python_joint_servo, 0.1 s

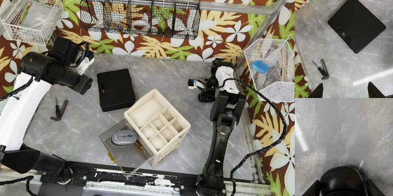R joints -7 144 129 -77 -6 -84, 476 -337 21, -3 11 -99, 97 -23 -5, 63. L joints -17 85 105 -84 -7 10, 306 230 305, 45 -2 -89, -39 -90 -18, 66. Camera -91 -46 887, 52 2 -86, 9 -100 3
right.servo_j([-0.117, 2.514, 2.253, -1.338, -0.110, -1.470])
right.gripper.move(0.063)
left.servo_j([-0.304, 1.480, 1.838, -1.461, -0.114, 0.179])
left.gripper.move(0.066)

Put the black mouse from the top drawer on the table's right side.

right.servo_j([-0.123, 2.519, 2.237, -1.344, -0.107, -1.458])
right.gripper.move(0.078)
